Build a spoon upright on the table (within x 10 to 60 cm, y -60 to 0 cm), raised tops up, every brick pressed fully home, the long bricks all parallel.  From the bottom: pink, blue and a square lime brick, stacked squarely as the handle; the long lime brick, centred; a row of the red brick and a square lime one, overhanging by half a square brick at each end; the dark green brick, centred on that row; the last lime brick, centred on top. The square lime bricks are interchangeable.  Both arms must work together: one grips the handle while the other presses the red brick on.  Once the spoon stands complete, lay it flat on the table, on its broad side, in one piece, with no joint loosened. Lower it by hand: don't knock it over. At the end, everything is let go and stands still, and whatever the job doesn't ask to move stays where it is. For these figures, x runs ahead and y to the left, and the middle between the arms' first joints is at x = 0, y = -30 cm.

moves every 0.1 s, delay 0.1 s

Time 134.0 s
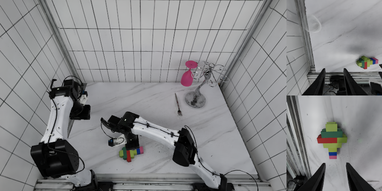C549 R489698333505600502484499599050 L425671359501599515600499498040

R508501495498500496500
R506501496498500497500
R505501497
R504501498
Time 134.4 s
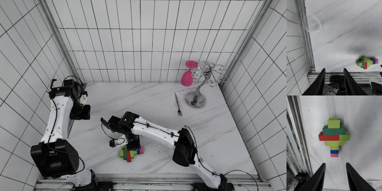C549 R491698332508600500484501599050 L425671359501599515600499498040

R502501499
hold
hold
hold
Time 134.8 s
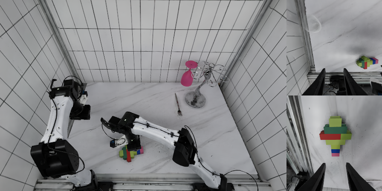C549 R491698332509600499484502599050 L425671359501599515600499498040

hold
hold
hold
hold
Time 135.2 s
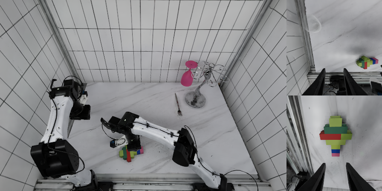C549 R491698332509600499484502599050 L425671359501599515600499498040

hold
hold
hold
hold
